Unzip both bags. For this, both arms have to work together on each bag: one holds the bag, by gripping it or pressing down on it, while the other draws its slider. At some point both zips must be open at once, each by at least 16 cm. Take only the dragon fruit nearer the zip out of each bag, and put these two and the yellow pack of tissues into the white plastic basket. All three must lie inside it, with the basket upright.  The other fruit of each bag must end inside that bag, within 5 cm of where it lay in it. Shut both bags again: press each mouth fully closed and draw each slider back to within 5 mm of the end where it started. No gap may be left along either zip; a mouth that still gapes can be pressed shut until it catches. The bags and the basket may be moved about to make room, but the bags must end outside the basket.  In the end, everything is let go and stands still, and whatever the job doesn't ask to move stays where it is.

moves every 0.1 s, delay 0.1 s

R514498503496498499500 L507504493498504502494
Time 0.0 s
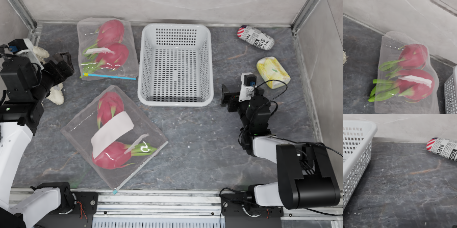C568 R560703359489530595599503510093 L414668360502544590589459518094

R529496506492496497500 L514507486495509504494
R540492509489494496500 L519510479493513506500
R524489508493493497500 L517507481495511505500
R517495505490490497500 L519509480494512505494
R519501503486488497500 L521513478493514506494
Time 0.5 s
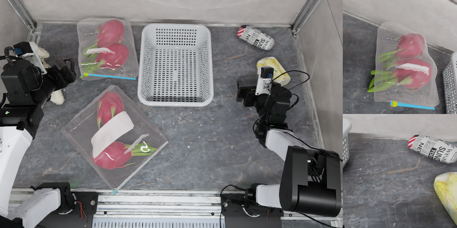C568 R573701362491538592600502509093 L418669356507548587592463513087

R532497506485489496500 L525515475491516506500
R523497504489491497500 L519511479493512505500
R518506500487489498500 L519511479493513505494
R519511499484488499500 L520512477493514506494
R531505504484489498500 L523513474492516507500
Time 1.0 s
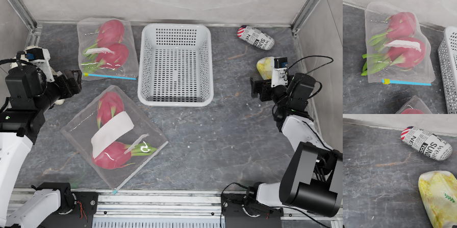C568 R585699365486551585599499517093 L424673350516555582595469502079

R523500502489492498500 L518510479494512505500
R519502499488490499500 L518511478493512505494
R521505498485489499500 L519513476492513505494
R531502503484489499500 L523513473491516506500
R523502499488492499500 L517509478494512505500
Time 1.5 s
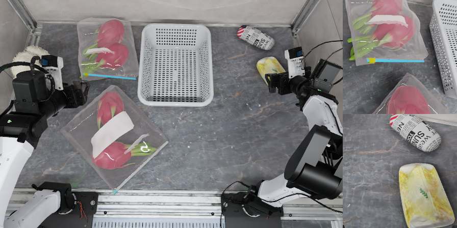C568 R599697368483563576597498523093 L431676342525562574596475490072

R519504495487491500500 L516508478494512505494
R520505495485490500500 L518508477494513506494
R530501502484490500500 L522509474493516506500
R522502497488492501500 L516506479494512505500
R505506490490494502500 L518506476493514505494
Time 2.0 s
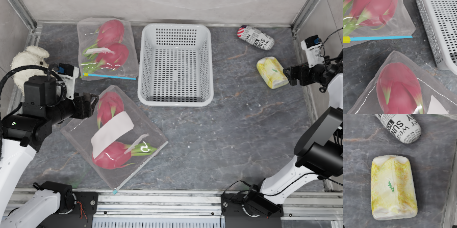C568 R614695372482573566595496530093 L438681335531570564595479476066

R491509486492495504500 L523507471492517507494
R491506492495496503500 L520503475494515505500
R494503496497497502500 L521504473493516506494
R495501498498498502500 L522506471492517507494
R496501500 L519503476494514506500
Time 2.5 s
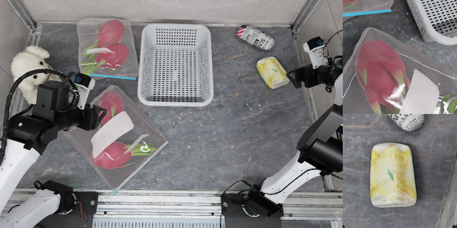C568 R615696369479577560594500533093 L446685326537578551590483461057

R497500501 L519506475493515507494
R497500501 L519508473492516508494
R498500501 L516505477493513507500
R498499502 L516506477493513507494
R498499502 L514505478494512507494
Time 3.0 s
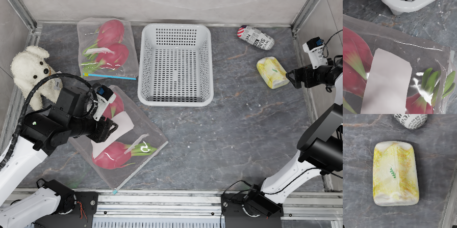C568 R614697369478578559594501534093 L455689316539585535582485444048

R499499502 L516505477494513507500
L509502484495509505500
L506500487496507505494
L506500488497507504494
L508500487497508504500
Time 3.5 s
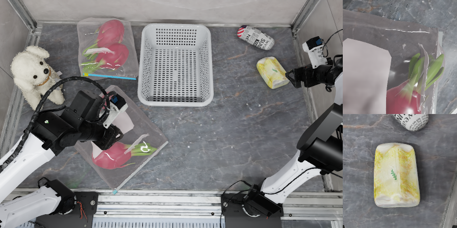C568 R614696369477577559594502534093 L460692310538589524575486435040

L506500489497506504500
L504499491497505503500
L504498491498505503500
L504498491498505503500
L505498491497506503500
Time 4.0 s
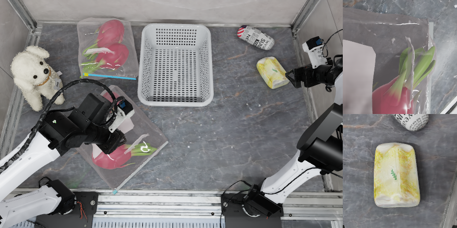C568 R614697369477577559594502534093 L463694306537591518571486431039

L503498493498504503500
L501497495499503502500
L500496495
L498496497
L498496497
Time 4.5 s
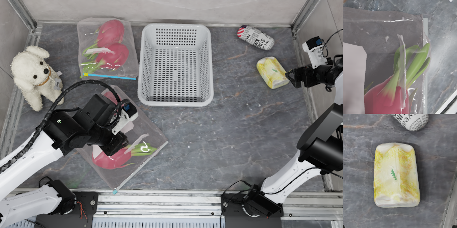C568 R614697369477577559594502534093 L464694305536592516568486428039

L498496497
L498496497
L499495498
L500496499
L500498499
hold
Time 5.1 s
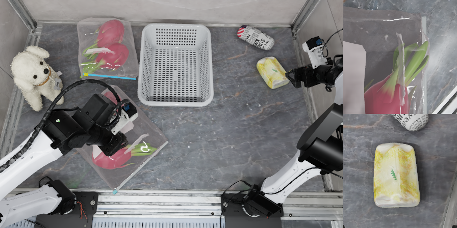C568 R614696369477577559594502534093 L464693304535592515568486428039

hold
hold
hold
R493510508501499493500
R485519517502499486500
R484522516502499486500
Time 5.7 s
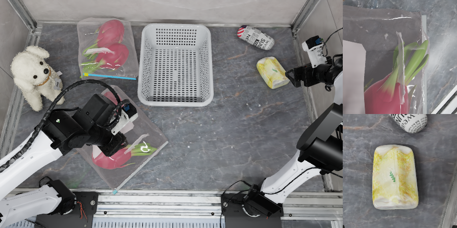C568 R613697371479577560594498535093 L464693304535592515568486428039

R485523516502501482500
R492519520505502478500
R499513515505504481500
R498512516505503480500
R500514517506504478500
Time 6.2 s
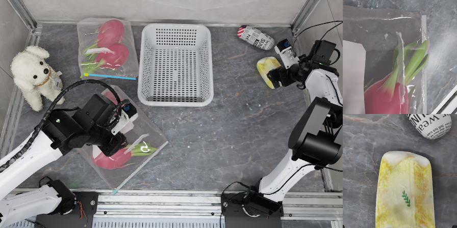C568 R603708378490580560589481541093 L464693304535592515568486428039

R502523514505504482500
R501531511503504488500
R509535507502504493500 L505511503
R512537503501504495500 L510522505
R517527502501504496500 L513533506
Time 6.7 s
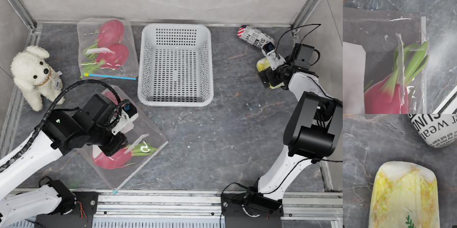C568 R600718384501578563585466540093 L465694304536592516567487427038

R520515503501503497500 L512539506
R519505503501503497500 L510529507
R521503503499503503500 L509523507
R519502504497502508500 L508519506
R514504501496501508500 L505518503
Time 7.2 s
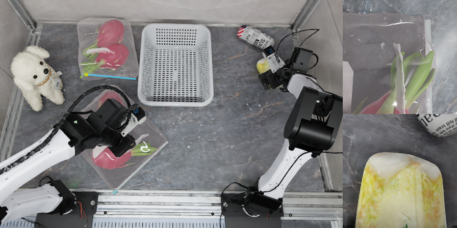C568 R604723386502578563586467538093 L469704306535592515566487426038

R508509495493501511500 L504518502
R502511492492500512500 L503517502
R502511493492501513500 L502518501
R503511492492501513500 L501518500498498501500
R502509491493502510500 L500515499498498501500
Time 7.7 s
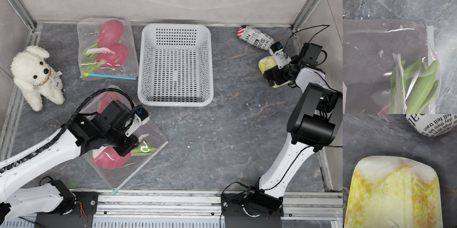C568 R607724388492580560589479540093 L471708308536592516566487426038

R502510491492502513500 L499511499498498501495
R503511491490502516500 L498509498498498501495
R504511493491502516500 L497509498498499501492
R502510490492502513500 L497510497498499502492
R498508487493502509500 L497510497497499502492
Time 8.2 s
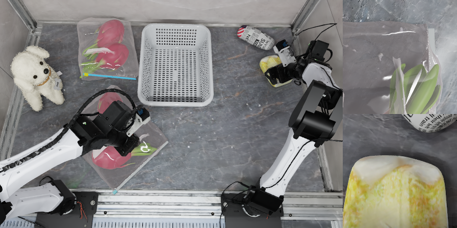C568 R609726389481581555591493541093 L472709308537592517567487427030

R497506489495501506495 L497508497498499502492
R499504492496501504495 L498505498498499501492
R500504493497501503492 L498502499499499500492
R501504493497502502492 L499501499499500500492
R502504494498502502492 L499501498499500500493
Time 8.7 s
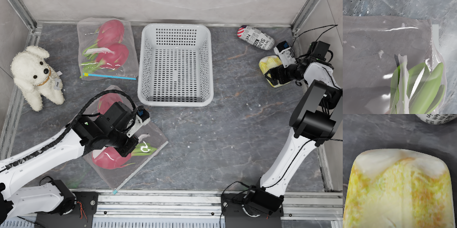C568 R608727387477582552591499541086 L472711308535592515567486427015

R502504494498502501492 L498501499500500501494
R502504494498501501492 L498502499500499501495
R500504495498501501492 L497502500500499501495
R500504495498501500495 L496502500500499502495
R500504496498501500495 L495503500
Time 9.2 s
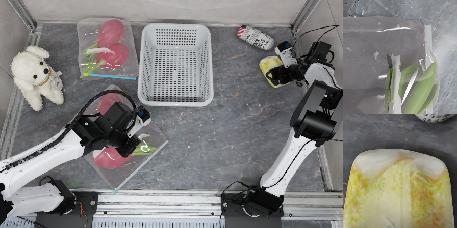C568 R608727387477582553592500540081 L473710307537592514567484427003

R500504496498500500506 L496503500
R500504496 L495503500
R499504496 L496503500
R500504496 L496503500500500502506
R500503497 L496503500
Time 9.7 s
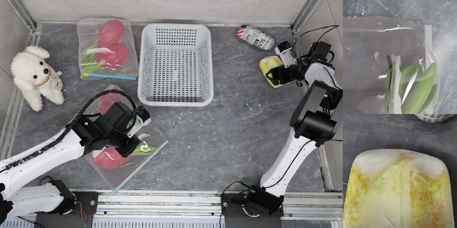C568 R608727387477582553592500540082 L473710307537592514567484427002

R500503497 L496503500
R500503497 L496503500
R500503497 L496503500
R500503497 L496503499
R500503497 L496503499
R500503497 L496502499
R500503497 L496503499
R500503497 L497503499
R500503497 L497502499
R499496497 L497502499
R498488497 L497502499
R497481497 L497502500
R496474497 L497502500
R497474499 L497502500
R499475502 L498502500
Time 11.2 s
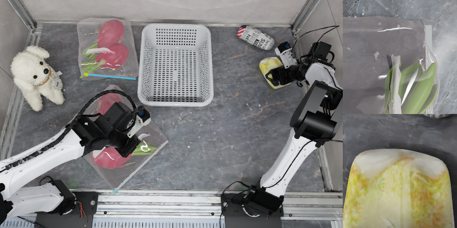C568 R608727385476583550592503540082 L473710307537592514567485427002

R500476506503500498500 L498502500
R500476507504500497500 L497502500
R500477508504500497500 L497502500
R501476508504499497500 L497502499
R502477509505499497500 L498502500
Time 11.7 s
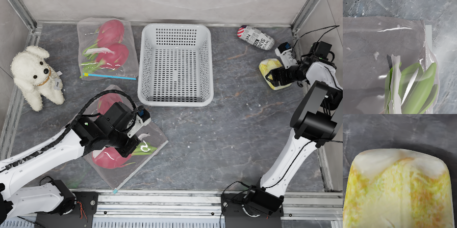C568 R607726383475584547592506538082 L473710307537592515567485427002

R502480511506499497500 L498502500
R502483510506499497500 L498502500
R501488509505499498500 L498502500
R500494507504499499500 L498502500
R500498506 L498502500
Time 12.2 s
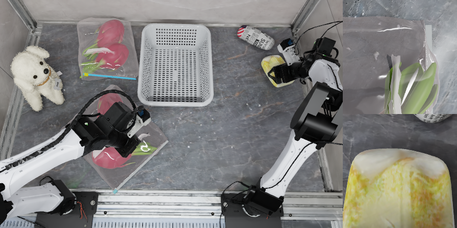C568 R608721385477584550592503538082 L473710307537592515567485427002

R499500504 L498502500
R498501502 L498502500
R498501502 L498502500
R498501501 L498502500
R498502500 L498502500
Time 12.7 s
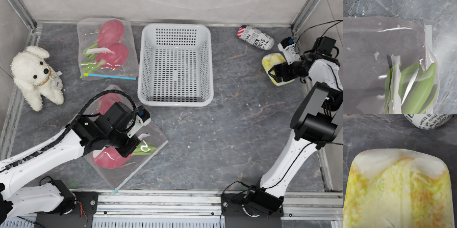C568 R608720386478583551592501538082 L473710307537592515567485427002

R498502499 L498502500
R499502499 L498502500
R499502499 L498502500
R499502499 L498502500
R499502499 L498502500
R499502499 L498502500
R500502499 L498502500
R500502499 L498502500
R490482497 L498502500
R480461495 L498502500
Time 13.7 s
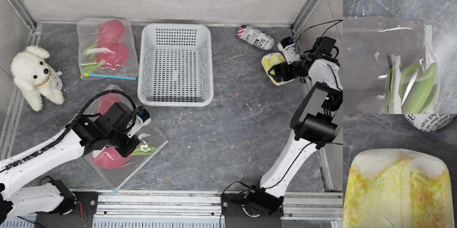C568 R608720386477583552592501539082 L473710307537592515567485427002

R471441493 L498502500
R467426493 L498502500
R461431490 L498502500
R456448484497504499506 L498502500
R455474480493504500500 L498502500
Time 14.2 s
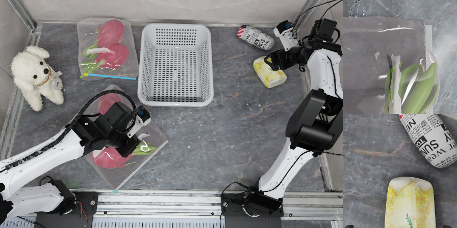C568 R594697386475580555590499543077 L473710307537592515567485427002

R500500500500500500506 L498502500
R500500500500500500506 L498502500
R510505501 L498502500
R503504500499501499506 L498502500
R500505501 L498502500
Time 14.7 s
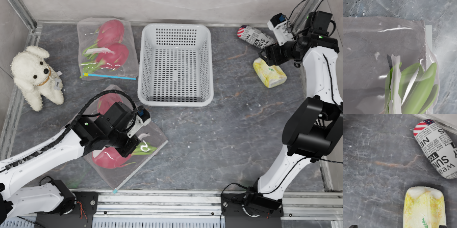C568 R587689385474578556590498544070 L473710307537592515567485427002

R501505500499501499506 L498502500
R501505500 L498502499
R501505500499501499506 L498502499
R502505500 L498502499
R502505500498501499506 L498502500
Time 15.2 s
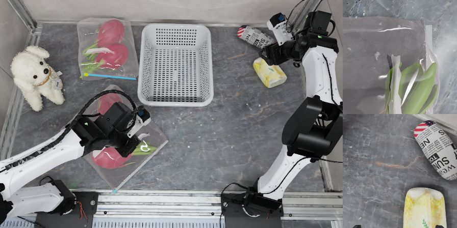C568 R587689386474578557590498544064 L473710307537592515567485427002

R502505499 L498502500
R502505499498501500506 L499502499
R501505499 L499502499
R501504499499500500506 L498502499
R501504499 L498502500
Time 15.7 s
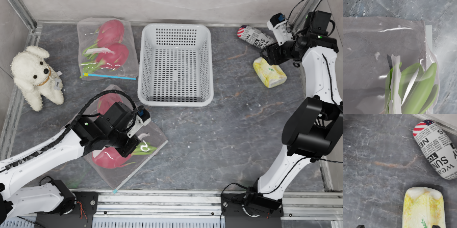C568 R587689386475578557590497544058 L473710307537592515567485427002

R500504500499500500506 L498502500
R500504499 L498502499
R500504499499500500506 L498502499
R500503500 L499502499
R500503500499500501506 L499502499
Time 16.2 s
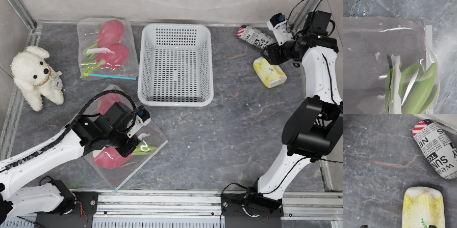C568 R587689386475579556590497544053 L472710307537592515567485427002

R500503499 L498502499
R500501499499500500506 L498502500
L498502500
R500499499500500500506 L498502499
L499502499
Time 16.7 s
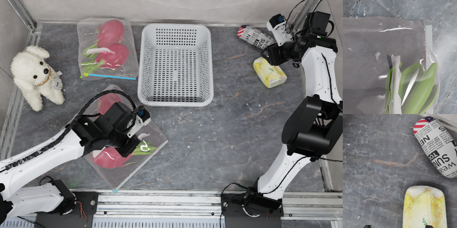C568 R587691385475579555590498544047 L472710307537592515567485427002

R500498500500500500506 L499502499
L499502499
R500498500500500500506 L498502499
R500498501 L498502500
R500498501501500500506 L498502500
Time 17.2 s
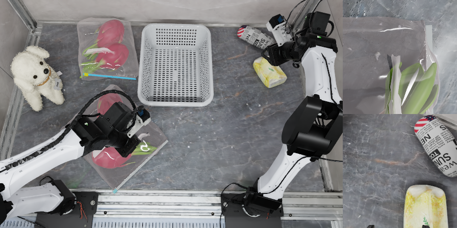C568 R587691385475580555590499544041 L472710307537592515567485427002

R500498501 L499502499
R500498501501500500506 L499502499
R500498501 L499502499
R500498501501500500506 L498502499
R500498501 L498502499
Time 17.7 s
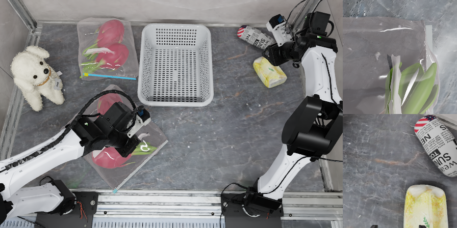C568 R587691385475580555590499544035 L472710307537592515567485427002

R500498501501500500506 L498502499
R500498501 L499502499
R500498501501500500506 L499502499
R500498501 L499502499
R500498501501500500506 L498502499
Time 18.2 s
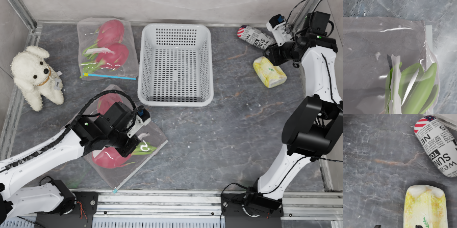C568 R587691385475579555590498544029 L472710307537592515567485427002

L499502499
R500499500500500500506 L499502499
L499502499
R500499500500500500506 L498502499
L498502499
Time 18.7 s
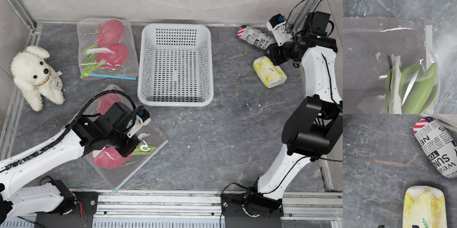C568 R587691385475579556590498544024 L472710307537592515567485427002

R500499500500500500506 L498502499
L499502499
R500499500500500500506 L499502499
L499502499
R500499500500500500506 L498502499
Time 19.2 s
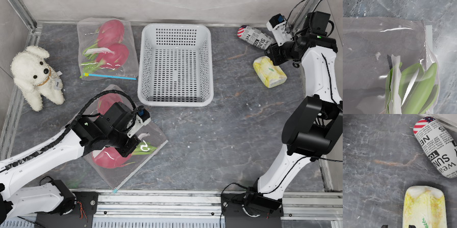C568 R587691385475579556590498544018 L472710307537592515567485427002

L499502499
R500499500500500500506 L499502499
R512502491500502501540 L499502499
R524505482500504501540 L499502499
R526507479500504502538 L499502499
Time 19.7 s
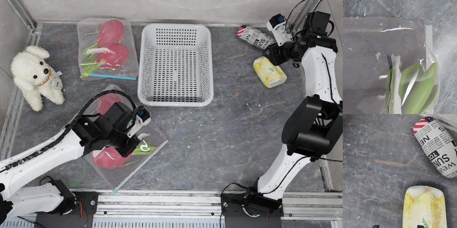C568 R588691385475579555590499543043 L472710307537592515567485427002

R533506475501505501528 L499502499
R530501478503503501520 L498502499
R525500479504502501506 L498502499
R516498486504500500500 L499502499
R512499488503500500512 L499502499
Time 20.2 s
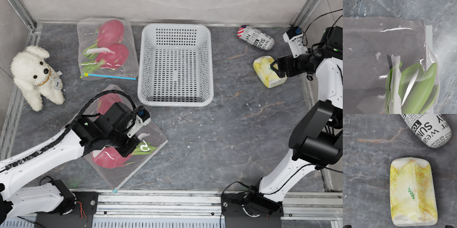C568 R601695376478580556594502535081 L472710307537592515567485427002

R510498490503499500512 L499502499
R510499488503500500506 L498502499
R511500488 L499502499
R509499489 L499502499
R507498492503499500500 L499502499
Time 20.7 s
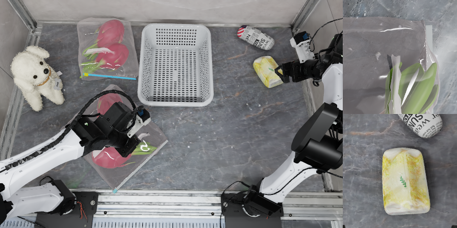C568 R605696372479579557594502533092 L472710307537592515567485427002

R506498492 L499502499
R506498491502500500500 L499501499
R506499491 L499502499
R504498492 L499502499
R502498494 L499502499
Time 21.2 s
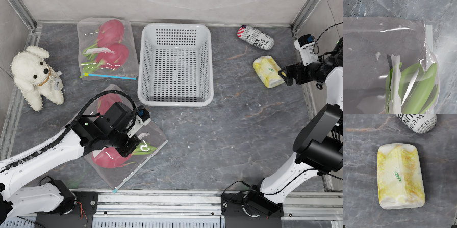C568 R608697371479579558595502532092 L472710307537592515567485427002

R500497495 L499502499
R499497496 L499502499
R499497496 L499502499
R499497496 L499502499
R500497496 L499501499
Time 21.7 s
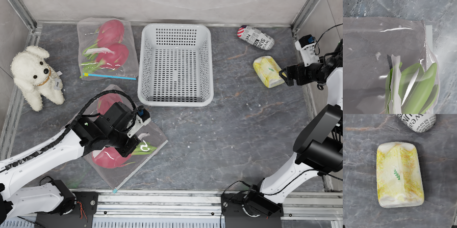C568 R609696370479579558595502532092 L472710307537592515567485427002

R500498498 L499502499
L499502499
L498502499
L498502499
L499502499
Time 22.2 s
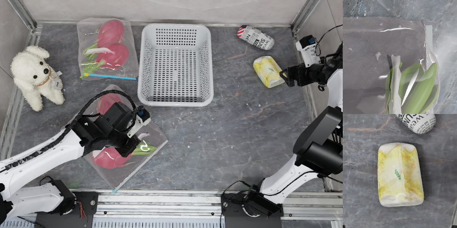C568 R609696369479578559595501533092 L472710307537592515567485427002

R494512508501499494500 L499502499
R489523517502498487500 L499502499
R489524518502498486500 L499502499
R488524526503498481500 L499502499
R493524530505499478500 L499502499
R498523525504500480500 L499502499
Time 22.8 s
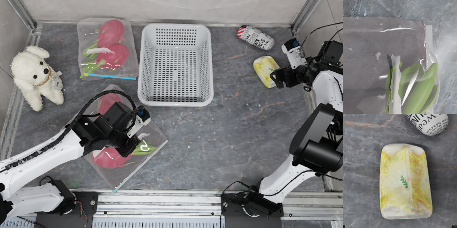C568 R603703373485579559592490537092 L472710307537592515567485427002

R498528524503500479500 L499502499
R501533525503500477500 L499502499
R501542522501501482500 L499502499
R500547519500501488500 L499502499
R506546514500502493500 L499502499
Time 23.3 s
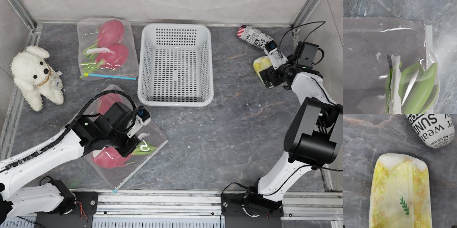C568 R598713381499578562586469540092 L472710307537592515567485427002

R509542510500503495500 L499502499
R508531508501502496500 L499502499
R512521509500502496500 L499502499
R517514511500502497500 L499502499
R515511510500502497500 L499502499
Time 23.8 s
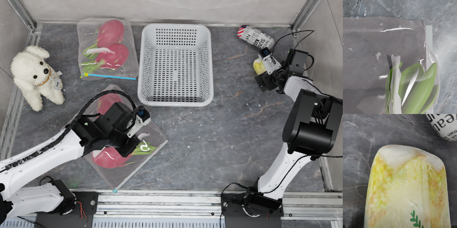C568 R599723383502578563585466540092 L472710307537592515567485427002

R517511510497502503500 L499502499
R515512509495502508500 L499502499
R511513508494501509500 L499502499
R505517502492501512500 L498502499
R501520499489500515500 L499502499
